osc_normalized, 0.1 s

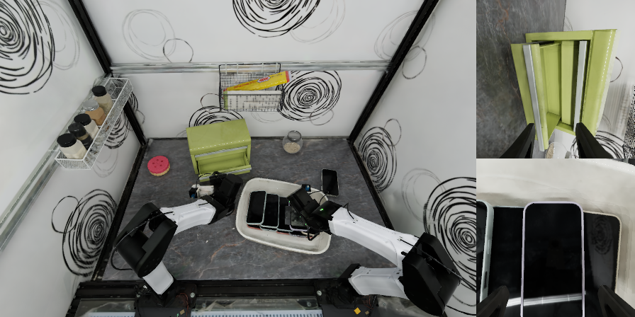R 251 -188 80, 48 -7 -88, -12 -99 2, 93. L 394 141 138, 88 22 -41, 41 7 91, 40. Camera -126 64 887, 64 -1 -77, -2 -100 0

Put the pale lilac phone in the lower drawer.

[0.000, -0.001, -0.016, -0.004, 0.005, -0.001, -0.99, 0.000, 0.000, 0.000, 0.000, 0.000, 0.000, 0.15]
